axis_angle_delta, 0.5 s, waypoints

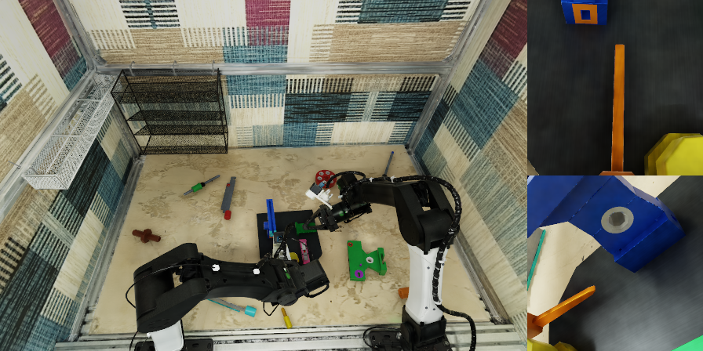R 329 -75 70, -18 91 -37, 71 -14 -69, 0. L 205 15 61, 66 -1 -75, 4 -100 6, 14. Camera -147 70 872, 65 -2 -76, -4 -100 -1

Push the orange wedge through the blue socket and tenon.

right position: 0.0 0.0 0.0
left position: 0.9 1.5 -1.8; rotation: 0.68 -0.66 0.32 4.8; gripper: 0.0
